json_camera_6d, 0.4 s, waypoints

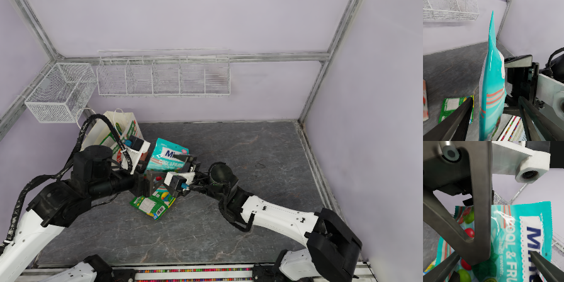R -135 82 662, -92 -36 18, 35 -93 -5, 81. L -159 89 633, 67 -12 73, 73 30 -62, 74. Camera 881, 0 -64 -77
{"right": {"position": [-0.135, 0.082, 0.662], "rotation": [-0.183, -0.022, -0.983, 0.353, -0.935, -0.045], "gripper": 0.081}, "left": {"position": [-0.159, 0.089, 0.633], "rotation": [0.149, -0.946, -0.289, 0.728, 0.303, -0.616], "gripper": 0.074}}

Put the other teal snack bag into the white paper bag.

{"right": {"position": [-0.135, 0.082, 0.662], "rotation": [-0.183, -0.022, -0.983, 0.353, -0.935, -0.045], "gripper": 0.074}, "left": {"position": [-0.157, 0.089, 0.640], "rotation": [0.146, -0.944, -0.295, 0.733, 0.303, -0.608], "gripper": 0.067}}
